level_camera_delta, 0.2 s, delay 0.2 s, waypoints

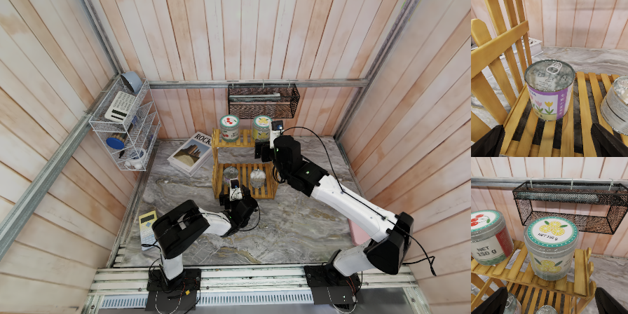R 124 537 518, -17 27 95, 98 -1 18, 88. L -16 798 457, -16 27 95, 99 2 16, 88. Camera 890, -1 78 63, 100 1 0

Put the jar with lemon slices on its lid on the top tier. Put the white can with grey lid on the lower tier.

R499502501499499500501 L501500500500501499501
